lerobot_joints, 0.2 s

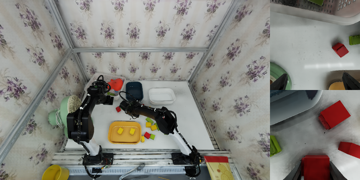R joints 52 140 113 -57 29 74, 353 45 17, 45 -19 -87, -37 -93 1, 42. L joints -3 99 83 -60 1 1, 369 287 141, 26 -1 -97, -5 -100 0, 89. Camera -123 64 889, 64 -1 -77, -1 -100 1
{"right_j1.pos": 52.1, "right_j2.pos": 140.4, "right_j3.pos": 112.8, "right_j4.pos": -56.7, "right_j5.pos": 28.9, "right_j6.pos": 73.5, "right_grip.pos": 47, "left_j1.pos": -3.3, "left_j2.pos": 98.7, "left_j3.pos": 82.9, "left_j4.pos": -59.8, "left_j5.pos": 0.8, "left_j6.pos": 0.8, "left_grip.pos": 100}

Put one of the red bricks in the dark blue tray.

{"right_j1.pos": 51.8, "right_j2.pos": 136.6, "right_j3.pos": 115.0, "right_j4.pos": -57.7, "right_j5.pos": 29.3, "right_j6.pos": 71.9, "right_grip.pos": 0, "left_j1.pos": -3.3, "left_j2.pos": 98.7, "left_j3.pos": 82.9, "left_j4.pos": -59.8, "left_j5.pos": 0.8, "left_j6.pos": 0.8, "left_grip.pos": 100}
